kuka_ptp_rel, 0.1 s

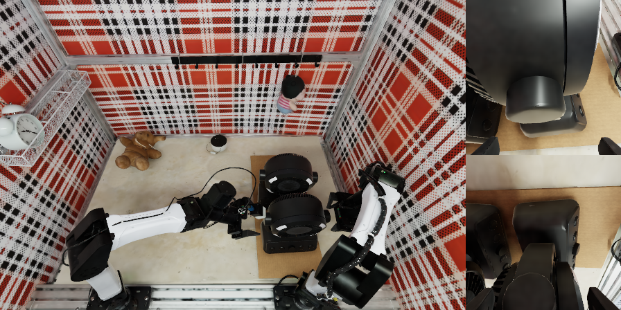R joints -35 82 77 -89 -15 56, 201 -396 194, 9 25 -96, -99 6 -8, 74. L joints -58 100 69 -7 24 28, 199 -149 173, 2 -83 -56, -99 7 -14, 73. Camera -109 -80 902, 63 1 -77, 0 -100 -1

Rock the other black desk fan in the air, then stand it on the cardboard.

R: PTP_REL {A1 -0.19, A2 -2.34, A3 0.37, A4 1.21, A5 1.39, A6 0.32}
R: GRIP(73.5)
L: PTP_REL {A1 1.44, A2 -2.68, A3 -1.31, A4 -2.02, A5 1.32, A6 1.09}
L: GRIP(73.6)
